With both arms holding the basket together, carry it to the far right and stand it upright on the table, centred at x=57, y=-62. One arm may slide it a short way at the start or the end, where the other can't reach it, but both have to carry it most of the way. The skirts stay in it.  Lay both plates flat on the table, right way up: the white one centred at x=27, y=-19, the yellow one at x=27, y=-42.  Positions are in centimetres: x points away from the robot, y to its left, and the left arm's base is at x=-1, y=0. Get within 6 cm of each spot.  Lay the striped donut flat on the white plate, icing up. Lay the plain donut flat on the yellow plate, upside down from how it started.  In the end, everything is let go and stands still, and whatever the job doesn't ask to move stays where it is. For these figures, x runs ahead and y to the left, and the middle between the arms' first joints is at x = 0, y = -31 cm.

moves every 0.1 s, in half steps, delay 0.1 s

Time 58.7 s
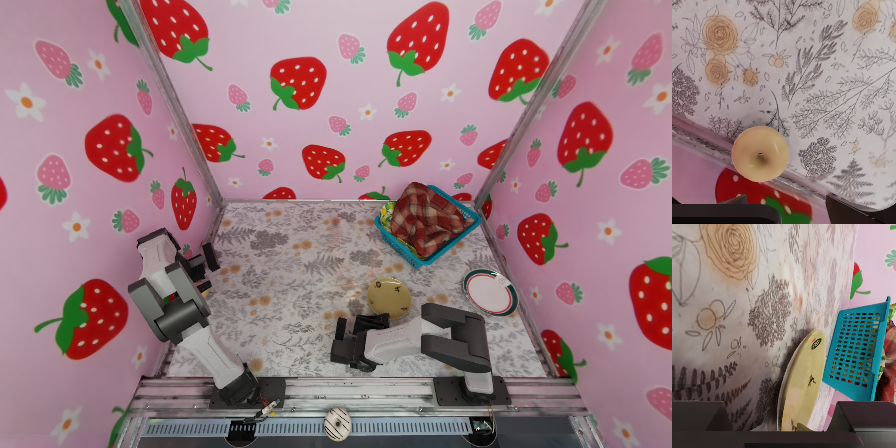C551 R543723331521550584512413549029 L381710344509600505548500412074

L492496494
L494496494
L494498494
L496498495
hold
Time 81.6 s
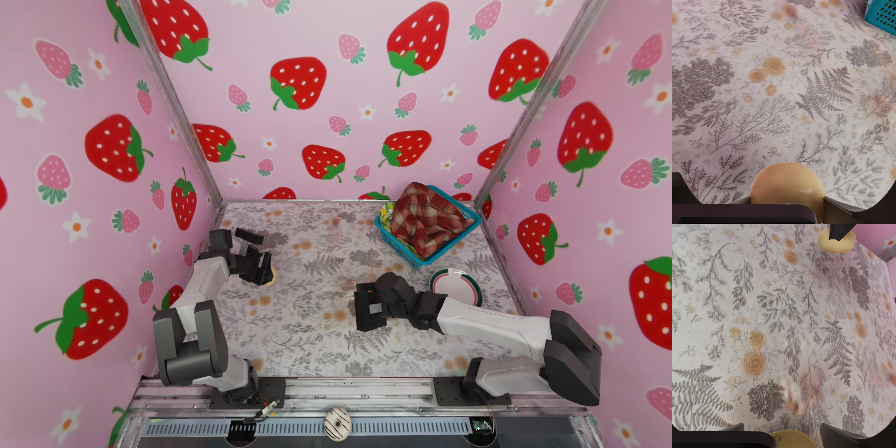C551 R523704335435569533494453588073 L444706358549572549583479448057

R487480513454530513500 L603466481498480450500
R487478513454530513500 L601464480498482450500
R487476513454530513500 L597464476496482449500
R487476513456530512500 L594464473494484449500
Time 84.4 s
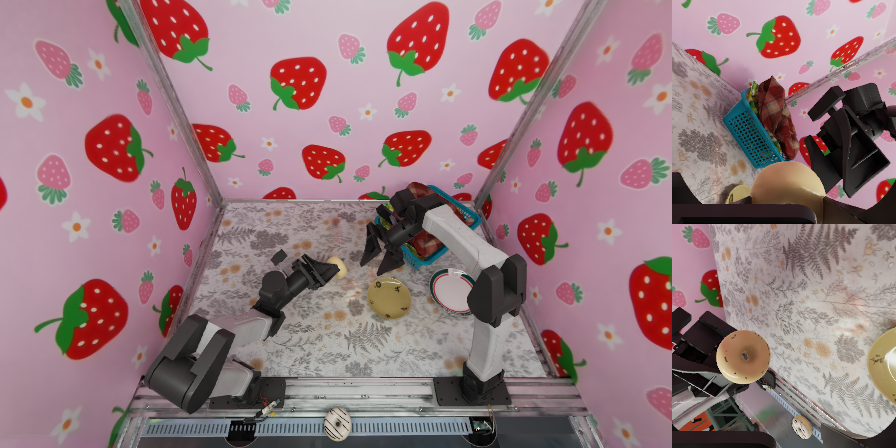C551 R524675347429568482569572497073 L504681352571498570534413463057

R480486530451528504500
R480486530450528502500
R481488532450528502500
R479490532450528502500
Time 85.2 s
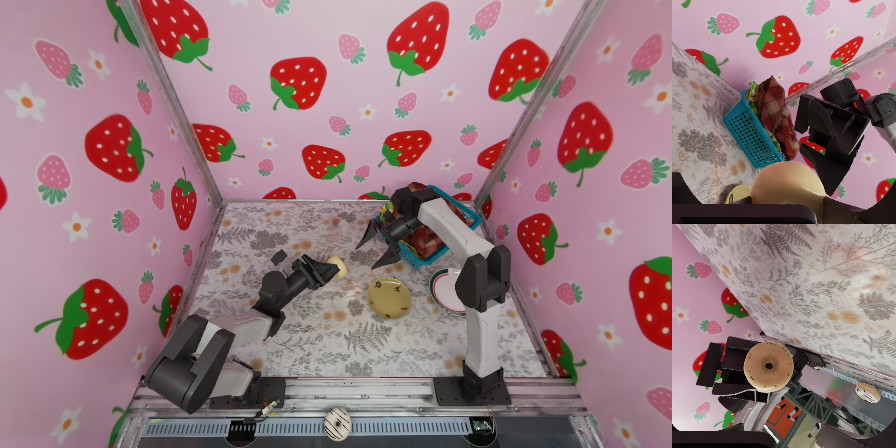C551 R520669353421555472560559446073 L504681352571498570534414463057

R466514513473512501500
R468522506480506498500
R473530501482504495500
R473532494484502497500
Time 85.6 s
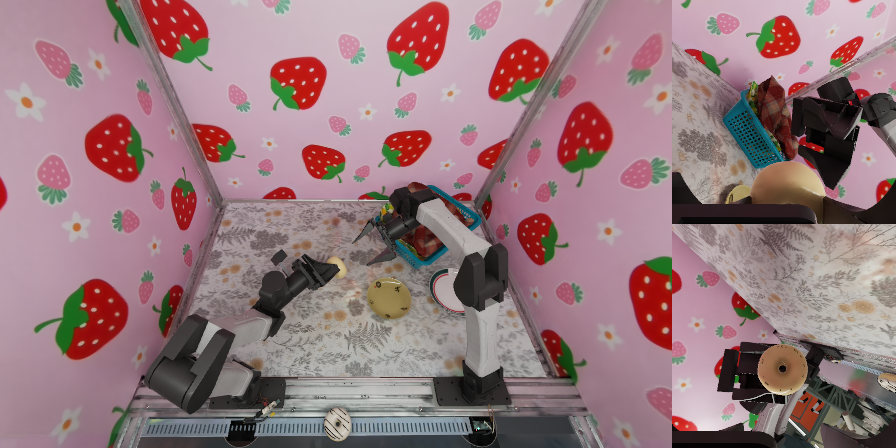C551 R518668356418551473555555437073 L504681352571498570534414463057

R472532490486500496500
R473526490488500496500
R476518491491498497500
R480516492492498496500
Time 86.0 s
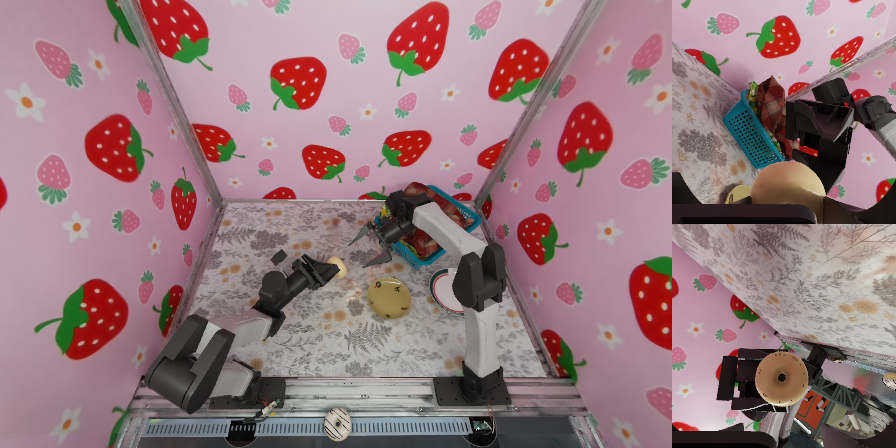C551 R515671356418550473554551433073 L504681352571498570534414463057

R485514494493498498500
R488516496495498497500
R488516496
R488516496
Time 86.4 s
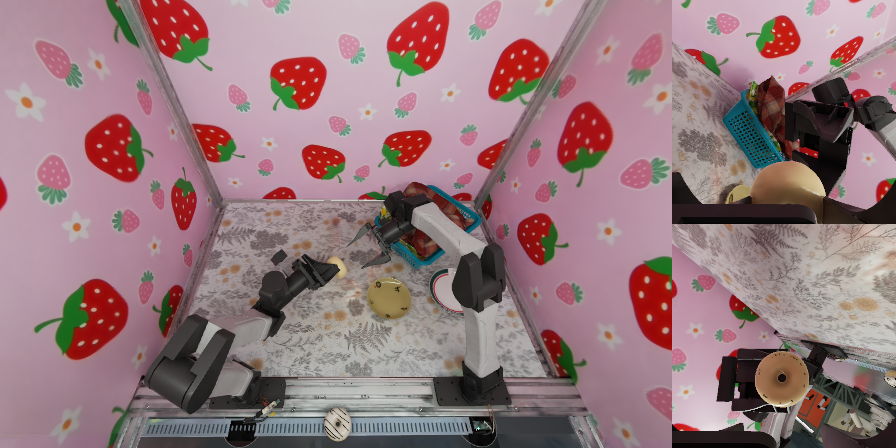C551 R514671356418550472554550433073 L504681352571498570534414463057

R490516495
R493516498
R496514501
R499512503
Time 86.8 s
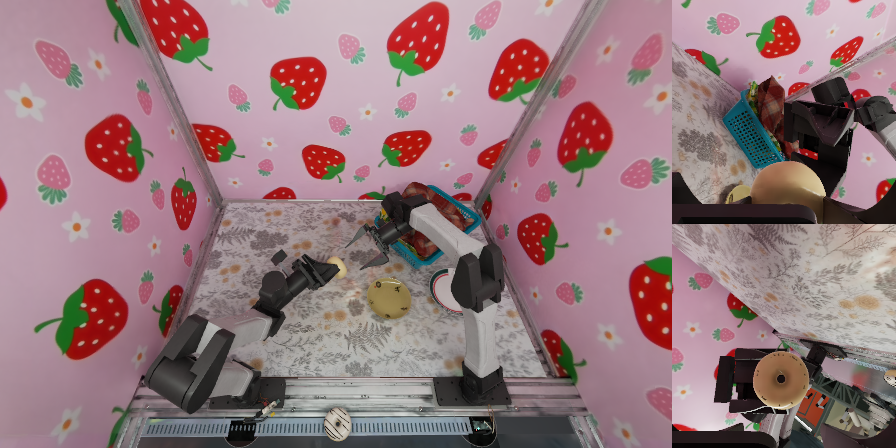C551 R513671355419550471555550433073 L504681352571498570534414463057

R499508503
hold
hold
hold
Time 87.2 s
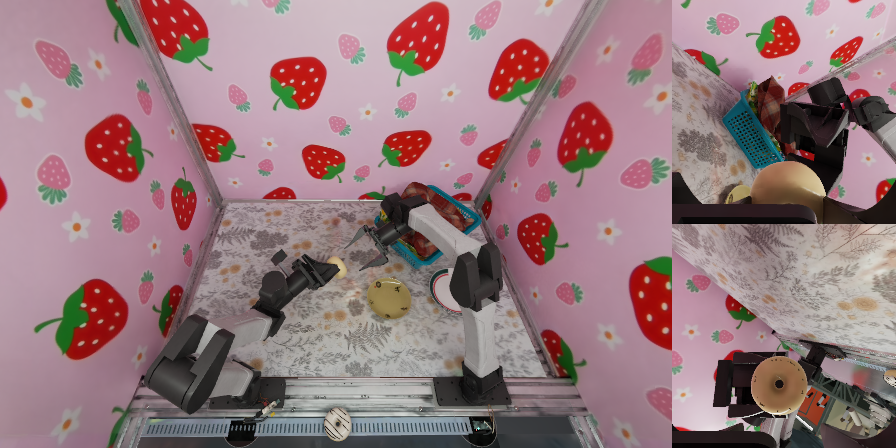C551 R512673355419550470555549432073 L504681352571498570534414463057

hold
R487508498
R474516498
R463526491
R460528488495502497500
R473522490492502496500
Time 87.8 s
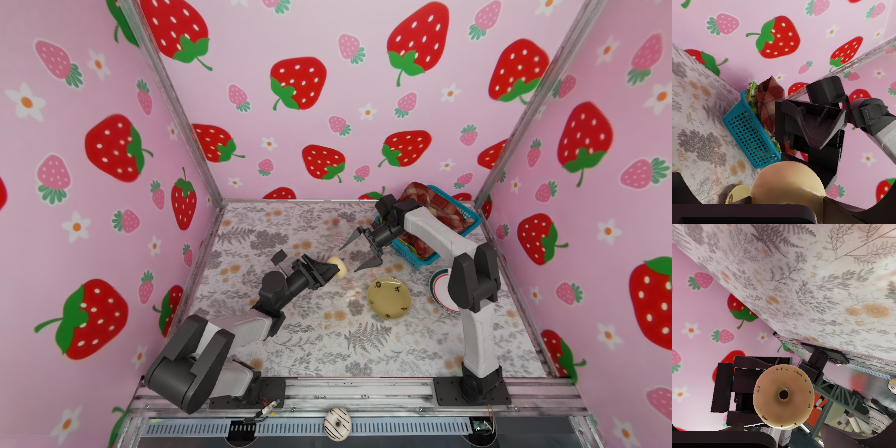C551 R508675355418550471555552434073 L504681352571498570534414463057

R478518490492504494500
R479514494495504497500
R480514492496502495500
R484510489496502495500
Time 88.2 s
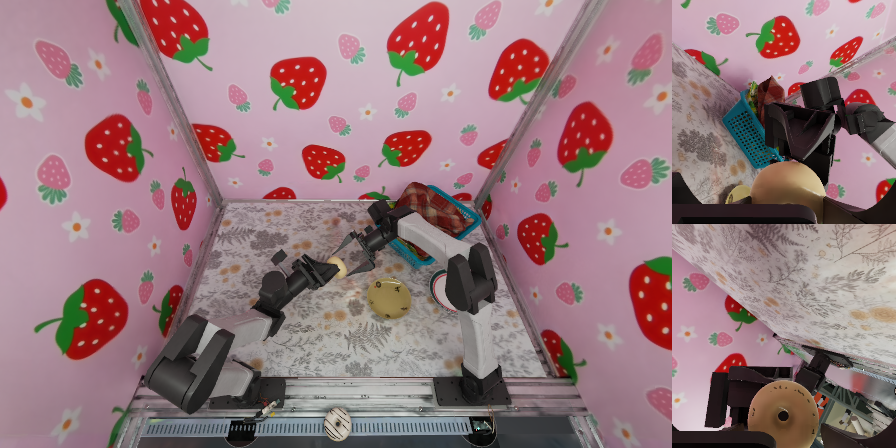C551 R503679353418550470555550433073 L504681352571498570534414463057

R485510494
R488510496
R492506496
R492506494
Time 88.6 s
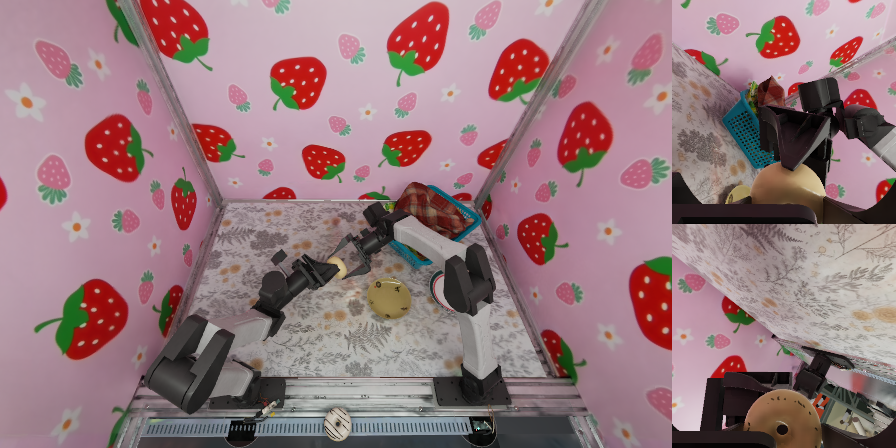C551 R500681352419550470555549433073 L504681352571498570534414463057

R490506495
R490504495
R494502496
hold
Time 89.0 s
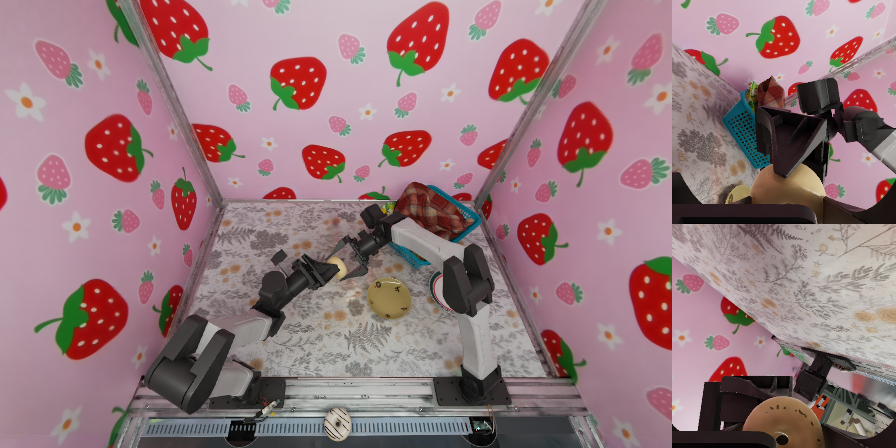C551 R498682351419550470555549433073 L504681352571498570534414463057

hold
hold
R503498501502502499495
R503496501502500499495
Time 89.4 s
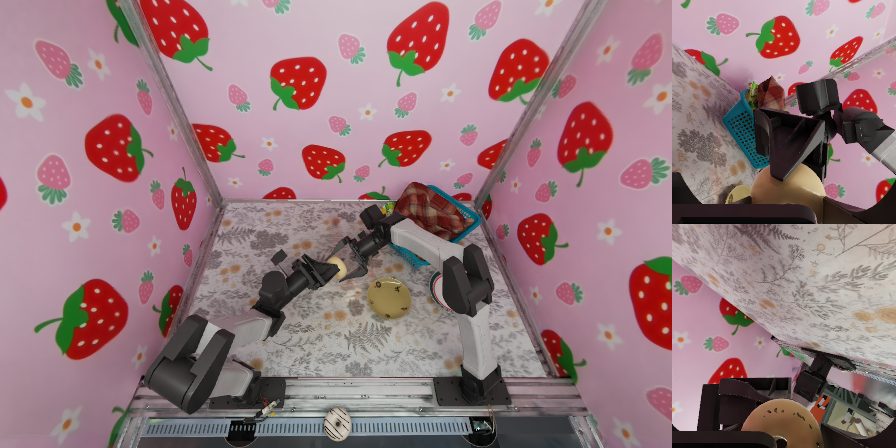C551 R498682351419551470555548432072 L504681352571498570534414463057

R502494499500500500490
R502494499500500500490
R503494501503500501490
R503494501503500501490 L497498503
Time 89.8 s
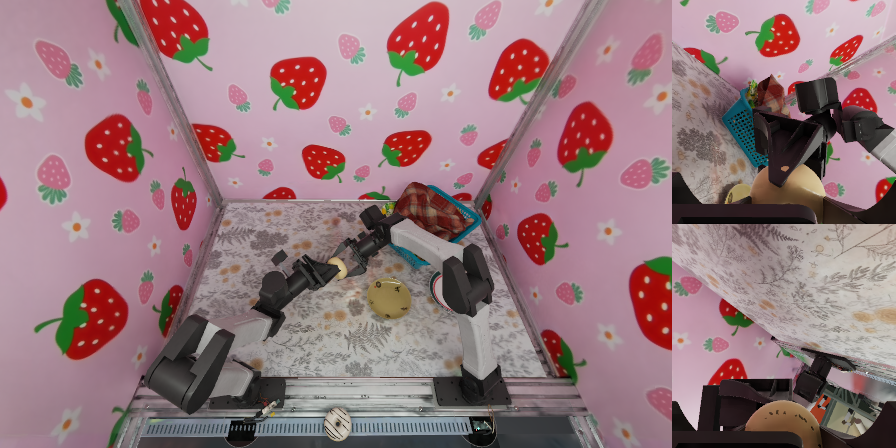C551 R498683351419551470555548432059 L504682351572498570534414463057

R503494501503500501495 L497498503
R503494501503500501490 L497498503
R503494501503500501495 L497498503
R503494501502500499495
